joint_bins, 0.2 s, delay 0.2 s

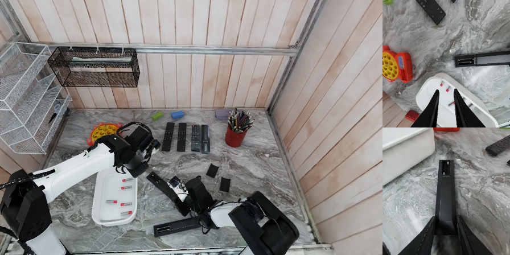R joints 39 92 24 26 -10 -9, 258 -57 19, 46 60 -65, 79 -62 -2, 40. L joints -37 102 84 -57 -12 11, 332 97 126, 33 1 -94, -69 -69 -24, 27. Camera -86 -97 879, 64 -1 -77, 2 -100 3

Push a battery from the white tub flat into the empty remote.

128 128 128 128 128 128 76 130 119 123 114 135 148 74
